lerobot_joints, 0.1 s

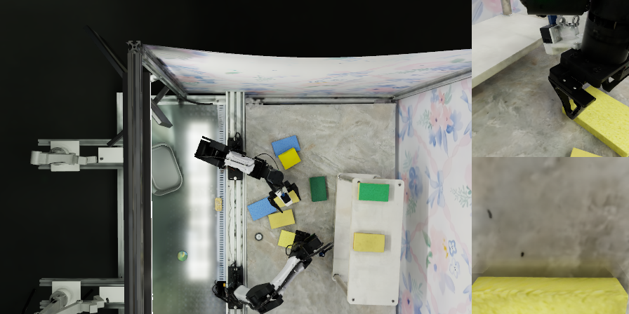R joints 38 111 74 -48 5 51, 299 -92 28, 12 -2 -99, -24 -97 -1, 92. L joints -22 56 10 31 32 11, 240 110 150, 56 -80 -22, -82 -57 -4, 92. Camera 5 357 2005, 0 -2 -100, 100 0 0
{"right_j1.pos": 38.0, "right_j2.pos": 111.0, "right_j3.pos": 74.0, "right_j4.pos": -47.8, "right_j5.pos": 5.4, "right_j6.pos": 51.0, "right_grip.pos": 99, "left_j1.pos": -21.9, "left_j2.pos": 56.0, "left_j3.pos": 9.9, "left_j4.pos": 31.0, "left_j5.pos": 31.6, "left_j6.pos": 10.9, "left_grip.pos": 100}

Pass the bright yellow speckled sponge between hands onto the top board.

{"right_j1.pos": 37.7, "right_j2.pos": 114.1, "right_j3.pos": 76.0, "right_j4.pos": -47.7, "right_j5.pos": 5.2, "right_j6.pos": 51.2, "right_grip.pos": 100, "left_j1.pos": -24.7, "left_j2.pos": 67.3, "left_j3.pos": 7.5, "left_j4.pos": 47.4, "left_j5.pos": 32.2, "left_j6.pos": 9.7, "left_grip.pos": 100}
